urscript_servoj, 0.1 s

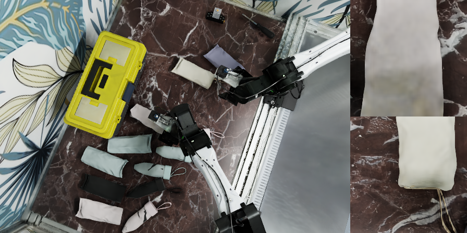R joints 46 59 34 -40 24 44, 209 -188 87, 55 0 -84, -6 -100 -3, 80. L joints -45 112 74 -23 -23 -32, 374 25 59, 58 -4 -81, -11 -99 -3, 78. Camera 312 72 909, 4 -11 -99, -94 -35 0
servoj([0.8020, 1.0344, 0.5893, -0.6940, 0.4179, 0.7731]) # right
rq_move(37) # right
servoj([-0.7827, 1.9527, 1.3001, -0.4005, -0.4052, -0.5664]) # left
rq_move(43) # left

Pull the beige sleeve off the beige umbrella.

servoj([0.7800, 1.0611, 0.5748, -0.6712, 0.4518, 0.7632]) # right
rq_move(36) # right
servoj([-0.7825, 1.8962, 1.3037, -0.4114, -0.3944, -0.5175]) # left
rq_move(0) # left
